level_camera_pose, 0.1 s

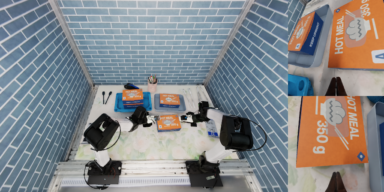R 302 814 434, -63 75 20, -5 -29 95, 0. L 76 800 449, 71 56 42, 13 48 -87, 0. Camera 876, 0 76 65, 100 -1 0
R575703358437575520495471595000 L519700362571556542513548413000

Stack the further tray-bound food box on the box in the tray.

R574708360437575519496472596000 L520702358575553540510552415000
